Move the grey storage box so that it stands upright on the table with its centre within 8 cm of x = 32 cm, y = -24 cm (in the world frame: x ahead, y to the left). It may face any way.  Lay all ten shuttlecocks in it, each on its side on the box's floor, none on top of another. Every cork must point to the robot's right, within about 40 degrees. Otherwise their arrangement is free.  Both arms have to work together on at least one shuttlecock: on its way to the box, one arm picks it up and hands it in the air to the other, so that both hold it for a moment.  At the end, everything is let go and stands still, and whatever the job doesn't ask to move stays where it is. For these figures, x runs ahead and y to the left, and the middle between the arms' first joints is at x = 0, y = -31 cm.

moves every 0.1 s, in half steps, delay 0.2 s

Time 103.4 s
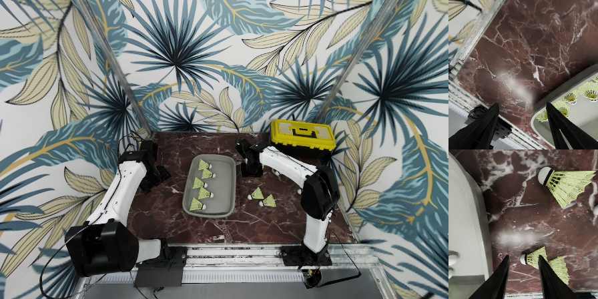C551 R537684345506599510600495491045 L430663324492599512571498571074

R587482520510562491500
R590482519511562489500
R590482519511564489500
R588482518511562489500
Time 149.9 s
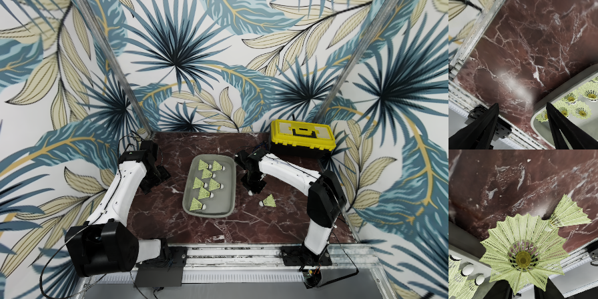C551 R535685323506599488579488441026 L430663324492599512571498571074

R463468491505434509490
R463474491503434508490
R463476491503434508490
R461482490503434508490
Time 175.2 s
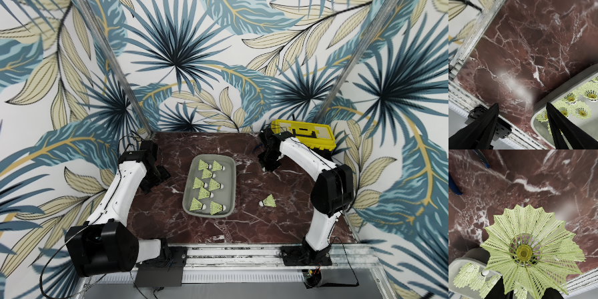C551 R554677354499600506563505422024 L430663324492599512571498571074

R466510503501442483490
R465510505501442483490
R465508507503442484490
R463508506501440483490
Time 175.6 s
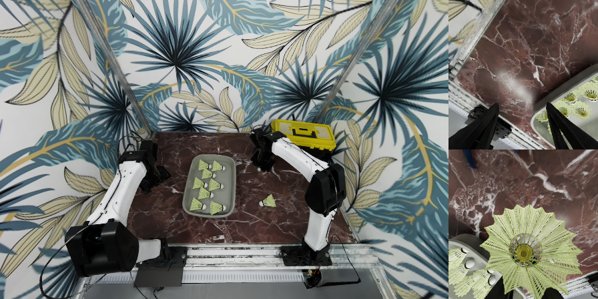C551 R546678353505600508584500445024 L430663324492599512571498571074

R463508506501440483490
R462508508501440483490
R463510506501442483490
R463510506501442483490
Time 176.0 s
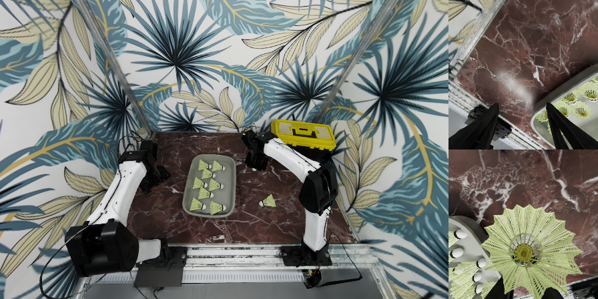C551 R540678352508599511594496467024 L430663324492599512571498571074

R463510506499442482490
R462510508500442480490
R460510507500442480490
R461510505500442480490
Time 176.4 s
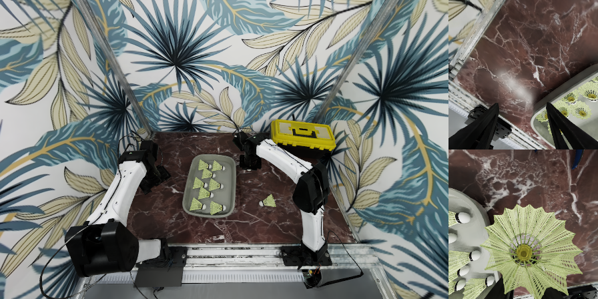C551 R532678352512598515599488497024 L430663324492599512571498571074

R461510505500442480490
R463510506500442480490
R462512508498442480490
R462514508499442478490
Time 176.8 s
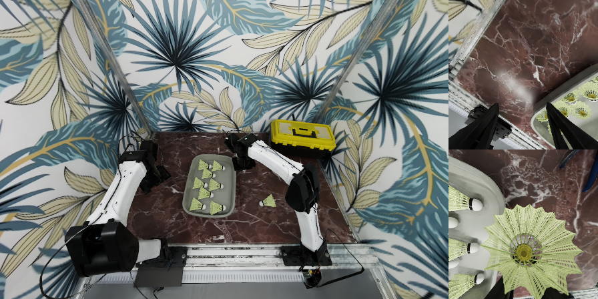C551 R526678351514597519596482520024 L430663324492599512571498571074

R460514507499442478490
R462516503499442478490
R462516503499444478490
R474514504499458482490
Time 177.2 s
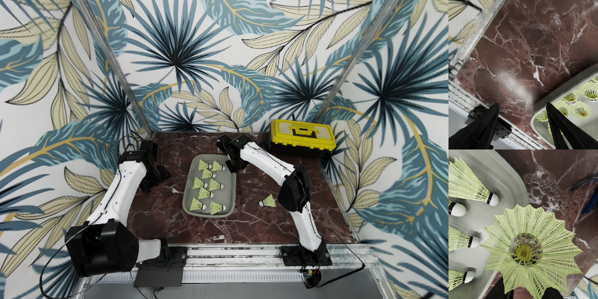C551 R519679351517596524583473548024 L430663324492599512571498571074

R478516506498462484490
R480516507498466484490
R477516508498466484490
R481516505497472486490
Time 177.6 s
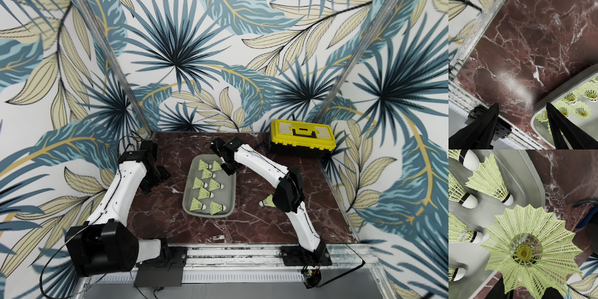C551 R516679351519594527573468561024 L430663324492599512571498571074

R482518501497474488490
R484516502498474488490
R483516504498474488490
R481518505498474488490
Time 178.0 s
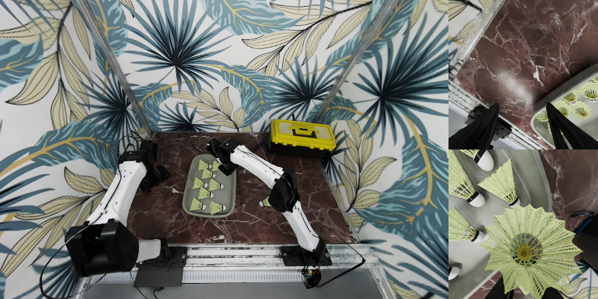C551 R513679351520593529562465570024 L430663324492599512571498571074

R482518506489436476490
R490518504481400464490
R497516503481412468490
R499514502486440477490
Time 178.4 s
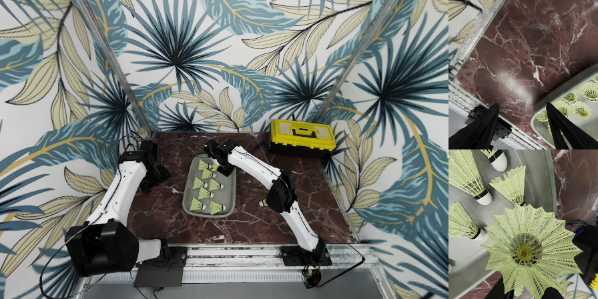C551 R512680351520593531537463585024 L430663324492599512571498571074

R497516501492468488490
R497516501495482491490
R497516503496488494490
R497516501497492497490
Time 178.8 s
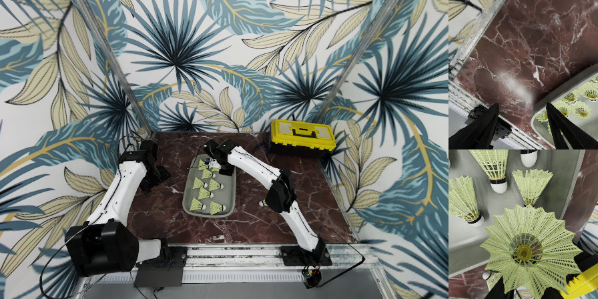C551 R513680351521593532520464591024 L430663324492599512571498571074

R496516500497494497490
R496516500
R497516501
R496516500
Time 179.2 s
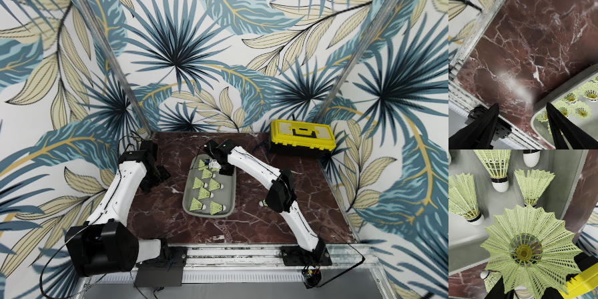C551 R513680351521593532518464592024 L430663324492599512571498571074

R496516500
R496516500
R496516500
R496516500
R496516500
R496516500
R496512500
R497508501
R497506501
R497506503
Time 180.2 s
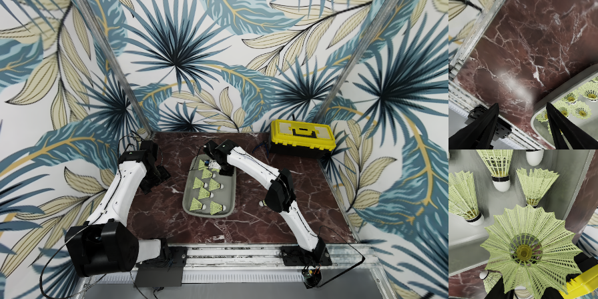C551 R513681351522593531517465592024 L430663324492599512571498571074

R495506502
R497506501
R497506503
R497506501
R497506501
R494534499499494502490
R491564496499490502490
R491560496499490502490
R483538504503490508490
R474522511509490515490
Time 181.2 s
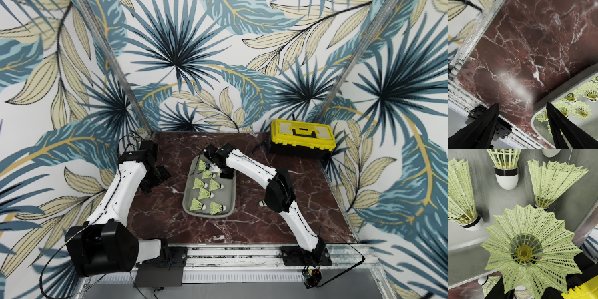C551 R515692348526593527512469594024 L430663324492599512571498571074

R479524508507492514490
R484520506506494511490
R481504509507496514490
R480496511507498514490
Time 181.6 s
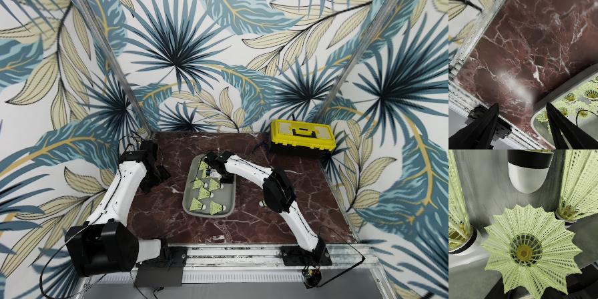C551 R514700348525593529509468594024 L430663324492599512571498571074

R485496504504498510490
R488496502501498507490
R492496499499498506514
R494494498499498506514
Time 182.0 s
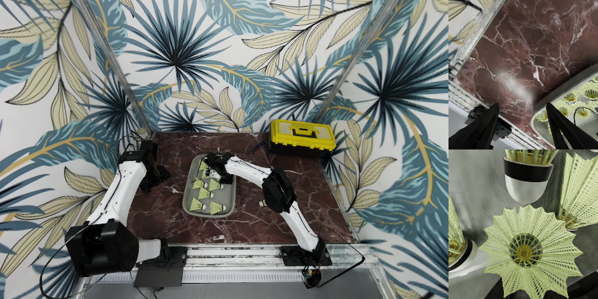C551 R513701350522592531510466593024 L430663324492599512571498571074

R494494498499498506511
R494494498
R494492499
R494490499499500506500
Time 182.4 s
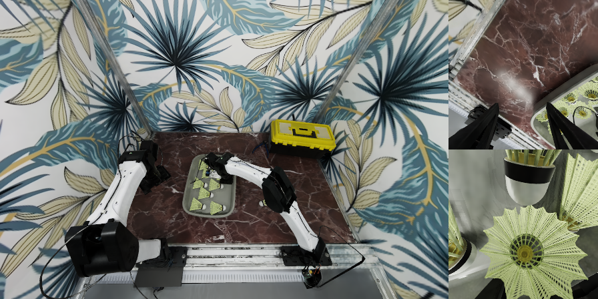C551 R513701350522592532509466594036 L430663324492599512571498571074

R494462498
R494434498
R492412499501506509500
R493402497501514513500
R499414491499530517500
R506430485496542520500
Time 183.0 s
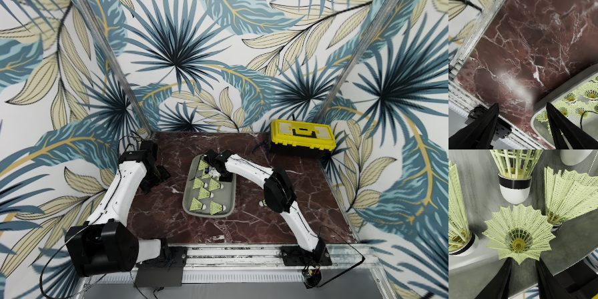C551 R511691352519592533513464593036 L430663324492599512571498571074

R513442479495550522500
R520452478495554522500
R528460475495558522500
R530454476498560525500
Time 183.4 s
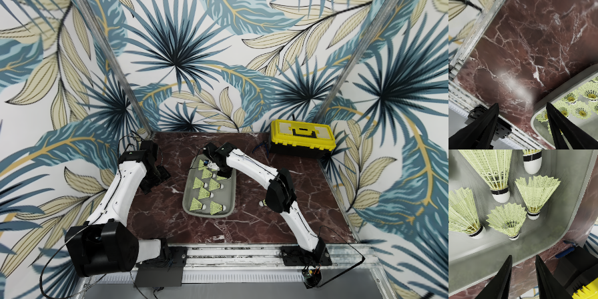C551 R511685349519594528533467588036 L430663324492599512571498571074

R532450477501562529509
R534450476501562529509
R533458475501562529505
R531468474501562529500
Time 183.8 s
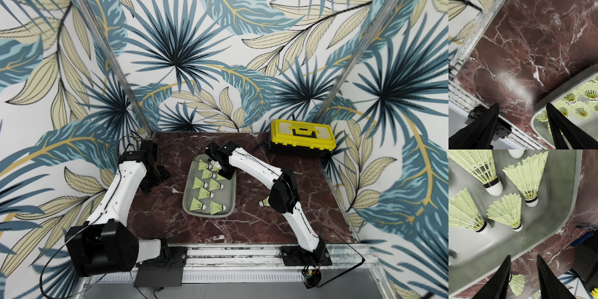C551 R514681346518595524555470578045 L430663324492599512571498571074

R531476474500562526500
R527476477502562527500
R526476481503562528500
R526478479503562528500
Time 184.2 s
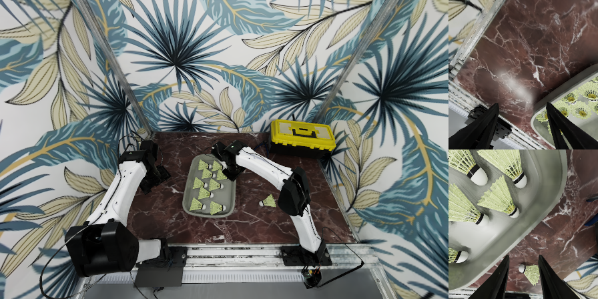C551 R519680341518597518576475560045 L430663324492599512571498571074

R526478479503564528500
R524478480503564528500
R523480482502564527500
R526482481502562527500
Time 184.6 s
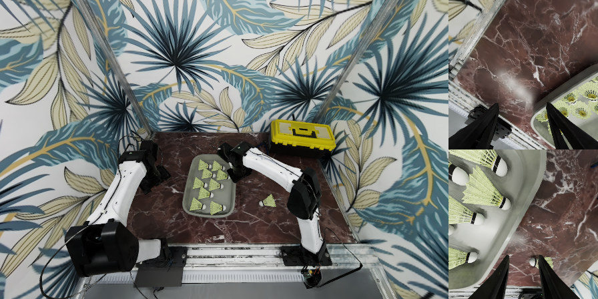C551 R524679337515598514591481537045 L430663324492599512571498571074

R526484481501562524500
R526484479501562524500
R524482480501562524500
R525484478501564524500
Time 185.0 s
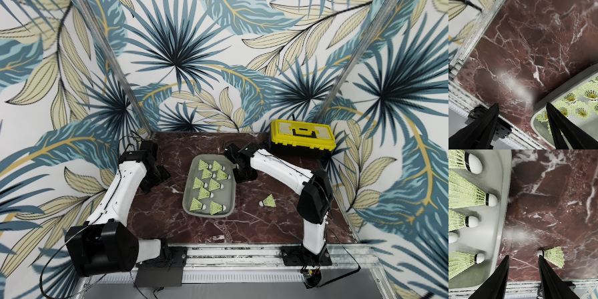C551 R529678334511599510599488511045 L430663324492599512571498571074

R526484479500564522500
R525486478500564522500
R526488479498562521500
R527488477498562521500
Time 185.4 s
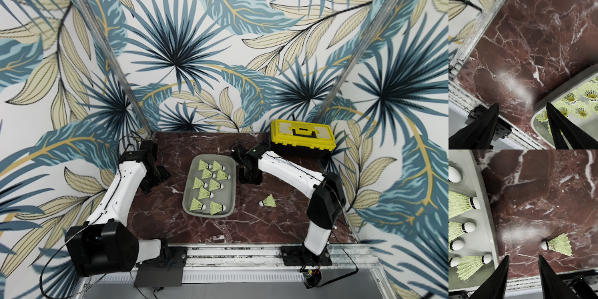C551 R533677331507600506598494482045 L430663324492599512571498571074

R527490477498562519500
R525492476498562519500
R525494476497562518500
R527496477497564518500
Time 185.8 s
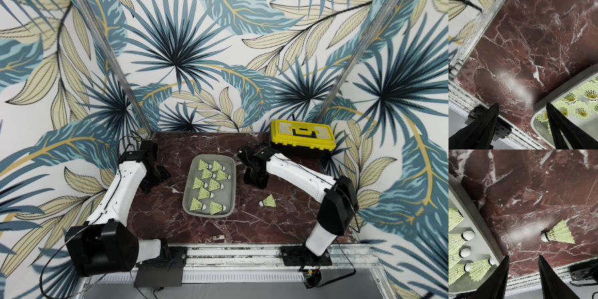C551 R538677327503600503590499456045 L430663324492599512571498571074

R526498479495564517500
R525500478495562517500
R525502478496562516500
R525506478496562516500
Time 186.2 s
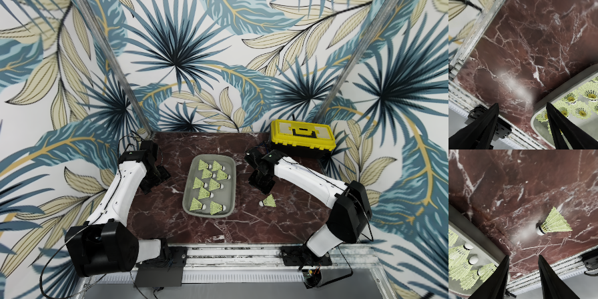C551 R543678324499600500574501433045 L430663324492599512571498571074

R522508479494562515500
R521510481494562515500
R512506488496546514500
R509508489497542512500
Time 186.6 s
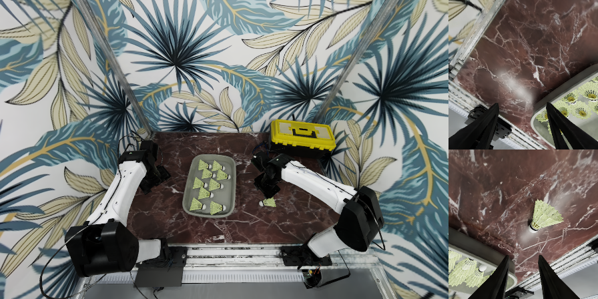C551 R549681320494600497550500413045 L430663324492599512571498571074

R506506492497538512500
R508508491497538512500
R508506492498532510500
R507504494498530510500
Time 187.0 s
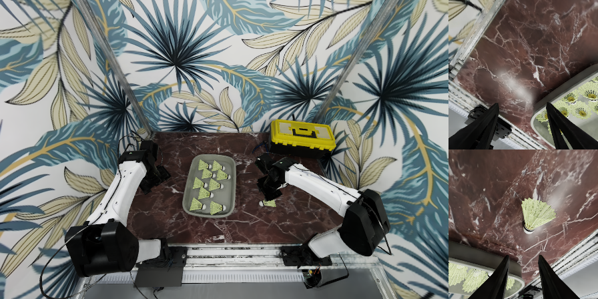C551 R551683319491600496535499406045 L430663324492599512571498571074

R506504496498528510500
R507508494496530509500
R508506492497528507500
R502502494499520508500
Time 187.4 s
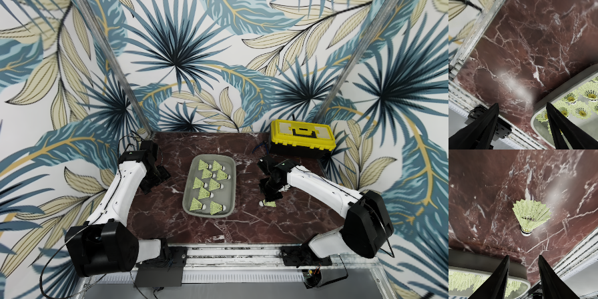C551 R552685318489599495524498403045 L430663324492599512571498571074

R502498496499514506500
R501494498501510507500
R501494498502508505500
R503494497500508504500
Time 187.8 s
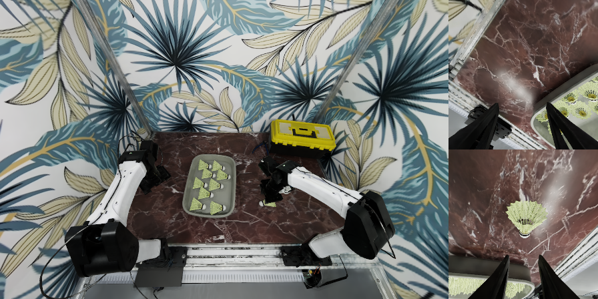C551 R552686318488599496519498402045 L430663324492599512571498571074

R503496497500506504500
R503496497500506504500
R503496497500506504500
R503496497500506504500
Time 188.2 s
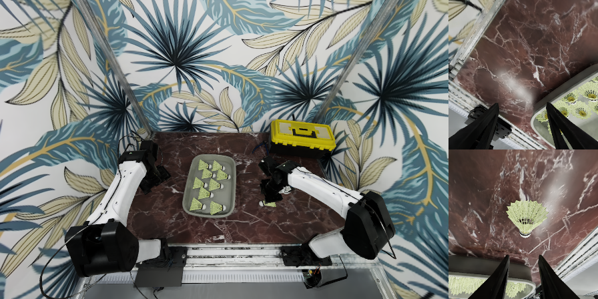C551 R552686318488599496519498402045 L430663324492599512571498571074

R504496495500506504500
R502496494500506504500
R502496496
R501496498
R501496498
R501496498
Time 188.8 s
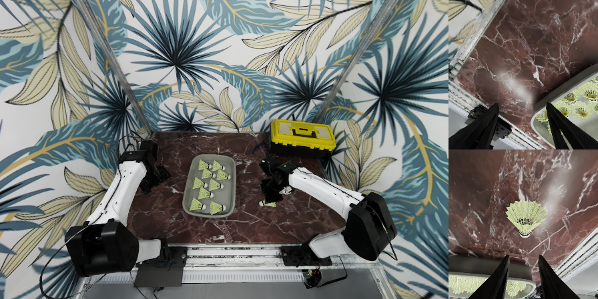C551 R552686318487599496517498402045 L430663324492599512571498571074

R501496498
R501496498
R501496498
hold
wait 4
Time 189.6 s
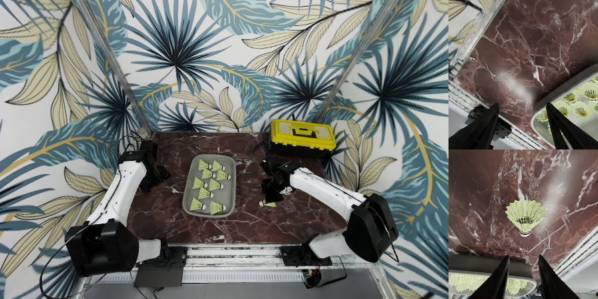C551 R552685318486599496516499401045 L430663324492599512571498571074

hold
R500530500
R499560497
R498558499
R493560506
R487562514
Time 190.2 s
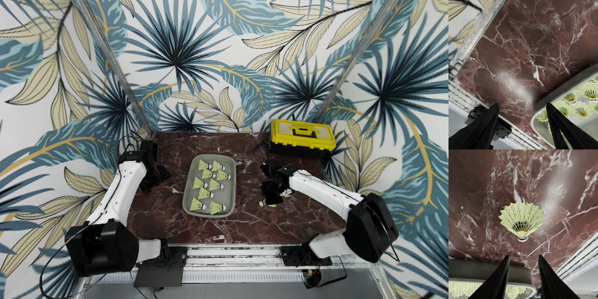C551 R553692316486599495516498401045 L430663324492599512571498571074

R489564511
R490558509
R489540511
R487532510
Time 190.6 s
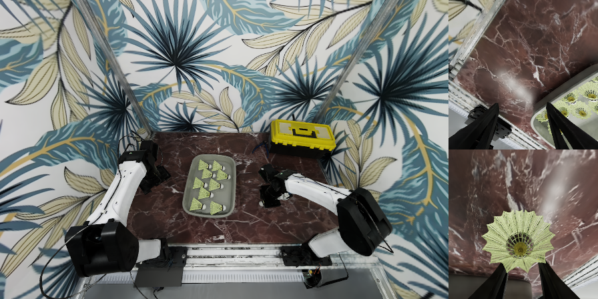C551 R553700316486599495515498401045 L430663324492599512571498571074

R491526507
R493524501
R494518498498500499467
R495516496496500498467
